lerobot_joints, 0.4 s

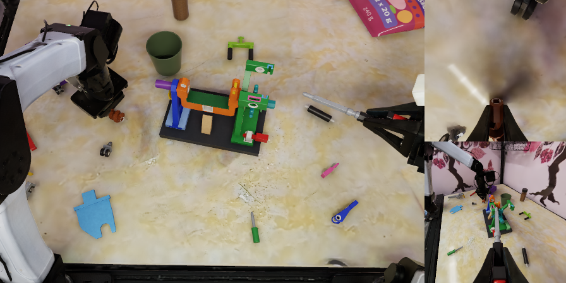R joints -23 68 52 -60 -73 -74, 248 -231 235, 43 85 -30, 89 -46 0, 14. L joints -10 116 82 -53 -6 -64, 385 258 24, 8 12 -99, 81 -58 0, 18. Camera -2 12 712, 41 1 -91, 1 -100 -1
{"right_j1.pos": -22.6, "right_j2.pos": 67.5, "right_j3.pos": 52.1, "right_j4.pos": -60.1, "right_j5.pos": -72.6, "right_j6.pos": -74.0, "right_grip.pos": 16, "left_j1.pos": -10.2, "left_j2.pos": 116.5, "left_j3.pos": 82.3, "left_j4.pos": -52.7, "left_j5.pos": -6.4, "left_j6.pos": -64.1, "left_grip.pos": 19}

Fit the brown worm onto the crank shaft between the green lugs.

{"right_j1.pos": -22.6, "right_j2.pos": 67.5, "right_j3.pos": 52.1, "right_j4.pos": -60.1, "right_j5.pos": -72.6, "right_j6.pos": -74.0, "right_grip.pos": 0, "left_j1.pos": -10.0, "left_j2.pos": 114.3, "left_j3.pos": 88.8, "left_j4.pos": -61.4, "left_j5.pos": -6.6, "left_j6.pos": -64.2, "left_grip.pos": 0}
